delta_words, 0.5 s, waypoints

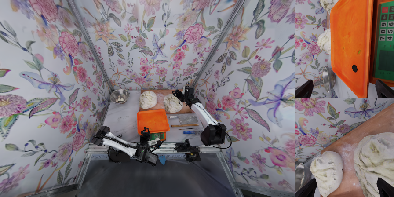R 293 636 568, -24 55 80, 78 60 -17, 93. L -2 698 198, 24 49 84, 6 86 -51, 92. Camera 893, 0 78 63, 100 0 0

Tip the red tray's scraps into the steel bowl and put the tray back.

done
